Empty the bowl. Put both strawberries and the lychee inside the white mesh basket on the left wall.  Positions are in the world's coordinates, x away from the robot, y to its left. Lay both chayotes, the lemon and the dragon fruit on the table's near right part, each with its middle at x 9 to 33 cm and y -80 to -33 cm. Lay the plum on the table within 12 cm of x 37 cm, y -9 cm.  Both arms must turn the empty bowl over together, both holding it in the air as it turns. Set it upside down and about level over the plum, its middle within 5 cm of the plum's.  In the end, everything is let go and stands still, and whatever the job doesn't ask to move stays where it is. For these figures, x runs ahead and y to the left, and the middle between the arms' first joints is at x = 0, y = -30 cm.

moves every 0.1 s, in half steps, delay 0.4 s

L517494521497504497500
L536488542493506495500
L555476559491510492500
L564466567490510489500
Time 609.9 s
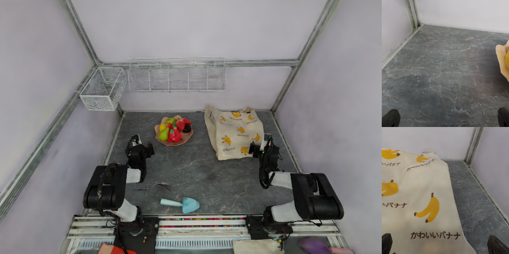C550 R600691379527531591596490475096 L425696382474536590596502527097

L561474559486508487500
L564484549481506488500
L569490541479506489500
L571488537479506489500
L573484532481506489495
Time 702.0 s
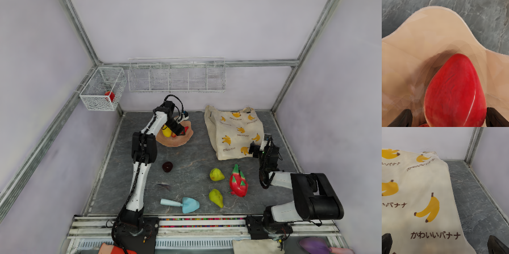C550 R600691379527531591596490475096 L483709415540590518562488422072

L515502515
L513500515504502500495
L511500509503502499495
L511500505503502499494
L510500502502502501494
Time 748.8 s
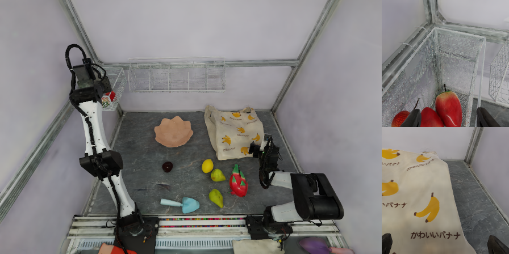C550 R600691379527531591596490475096 L393614417472540587595501531054

L585504461488522503500
L593506466490530513500
L590510474491536520500
L570528485492538529500
L555530498496540533500
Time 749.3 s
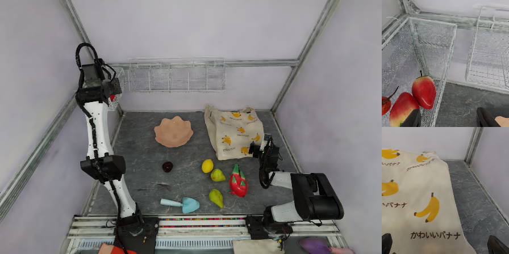C550 R600691379527531591596490475096 L409616412481548586598502520054

L542532509501542538500
L537526514507542540500
L535520515511544540500
L536518513515544541500
L535514509517546540495
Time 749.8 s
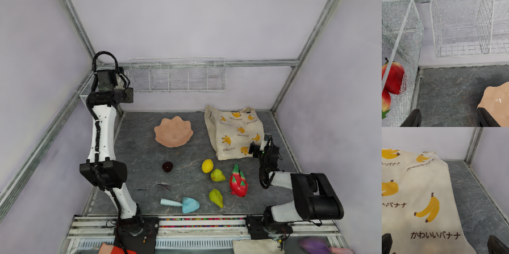C550 R600691379527531591596490475096 L421625409492556582599515500054

L536516507517546540495
L537518505520546539500
L538520503520546539500
L539524500520546539500
L540522498520548539500
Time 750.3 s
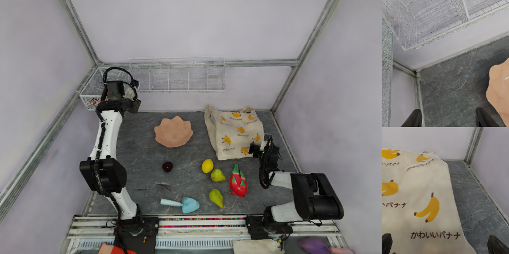C550 R600691379527531591596490475096 L426642410500560580589537472050

L540522493522548540500
L539524491523548538500
L539526484523548538500
L540528483523548536500
L542530479523548536495
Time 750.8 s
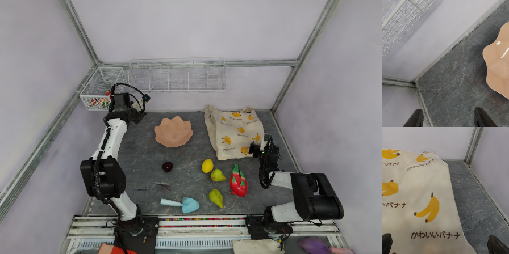C550 R600691379527531591596490475096 L432657408508561579568554451050

L541530476523548536495
L541530472524548535500
L541530470526548535500
L532508481525536524500
L533508479525536524500
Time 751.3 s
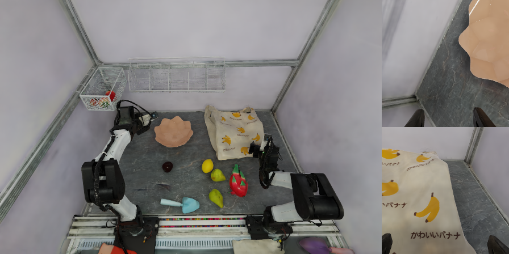C550 R600691379527531591596490475096 L436670402514562577542567439047

L532510477525538524500
L529506478520532520500
L532516471519536521500
L533518469521536522500
L531516468521532518500
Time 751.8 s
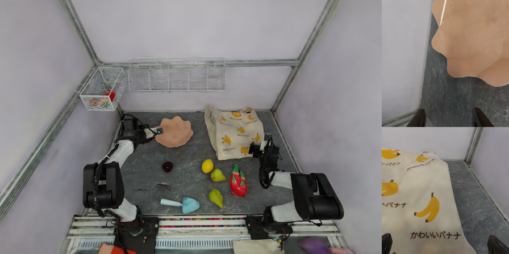C550 R600691379527531591596490475096 L441682395521561576515575436045

L531514470519532517495
L529504478520530515495
L527502477519528512500
L527502479517524512500
L524496484515520506500
